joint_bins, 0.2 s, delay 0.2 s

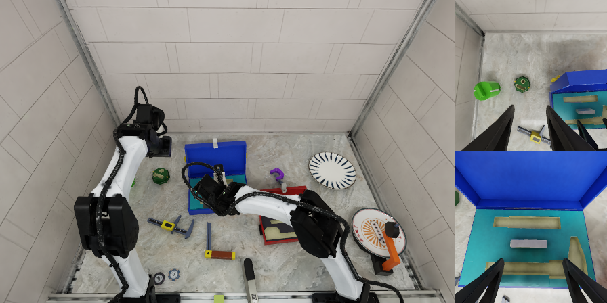R joints 56 127 98 -34 30 43, 359 82 71, 63 5 -78, 10 -99 2, 88. L joints 0 103 99 -55 -2 -1, 455 298 222, 52 3 -85, 1 -100 -3, 49. Camera -122 66 886, 65 -1 -76, -1 -100 1

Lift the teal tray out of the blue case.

128 128 129 128 129 129 246 131 127 126 128 129 130 141
